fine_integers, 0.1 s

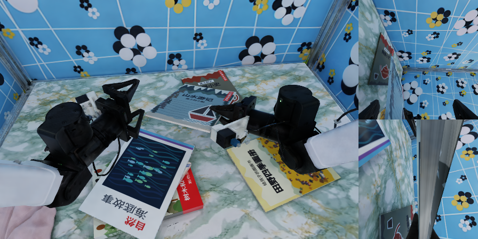R 394 -104 135, 60 78 -16, 32 -5 95, 6. L 406 88 183, 83 -55 -5, 4 -3 100, 92. Camera 21 3 542, 65 -2 -76, -7 -100 -3
39404,-10435,13507,10177,19822,18616,590,40579,8751,18299,14806,7890,7596,9241

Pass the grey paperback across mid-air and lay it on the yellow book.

37437,-13857,14346,9910,18696,16699,0,39762,9745,16778,15228,8372,7319,9318
